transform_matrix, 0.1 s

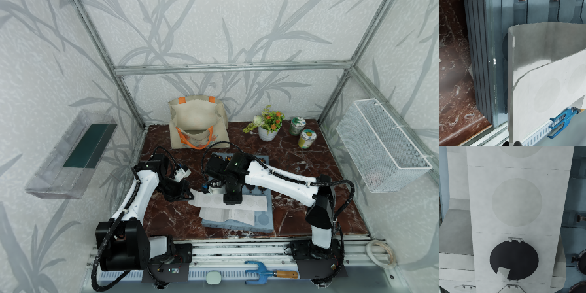R 176 35 165, 2 5 -100, 100 -5 1, 49. L 184 200 149, -9 -62 -78, -9 -77 63, 0. Camera -106 65 881, 60 1 -80, -2 -100 -3
right matrix: 0.047 0.999 0.015 0.176 0.998 -0.048 0.049 0.035 0.050 0.013 -0.999 0.165; gripper: 0.049
left matrix: 0.992 -0.090 -0.086 0.184 -0.124 -0.775 -0.620 0.200 -0.011 0.626 -0.780 0.149; gripper: 0.000

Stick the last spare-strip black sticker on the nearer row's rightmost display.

right matrix: 0.076 0.997 0.007 0.175 0.995 -0.076 0.057 0.042 0.058 0.003 -0.998 0.136; gripper: 0.050
left matrix: 0.992 -0.090 -0.087 0.184 -0.124 -0.776 -0.618 0.200 -0.012 0.624 -0.781 0.148
